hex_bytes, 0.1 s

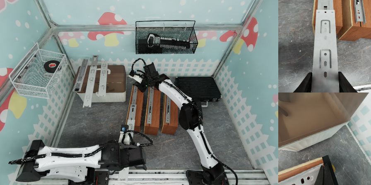R -12 737 664, -60 67 43, 43 -18 89, 0. L -50 723 251, 12 77 62, 99 -9 -8, 41. Camera 873, 1 78 63, 100 -1 0

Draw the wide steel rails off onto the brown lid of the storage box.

8008008007F9802807FFF807803801800800800FFF
